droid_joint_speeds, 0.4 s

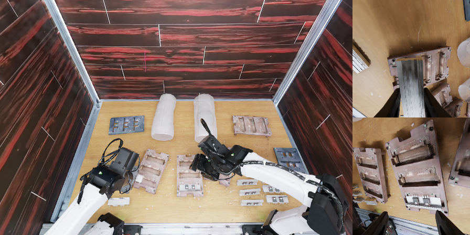R joints 48 83 63 -43 -8 68, 215 -31 133, 19 42 -89, -26 -85 -46, 62. L joints -26 50 45 -61 -10 -94, 189 244 140, 42 -2 -91, 85 -34 40, 28. Camera -111 57 890, 63 0 -78, 0 -100 -1

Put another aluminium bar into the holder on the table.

[-0.62, 0.03, 0.02, 0.08, -0.92, 0.08, 0.30, -0.39, -0.33, -0.44, 1.26, 0.19, 0.67, 1.00]
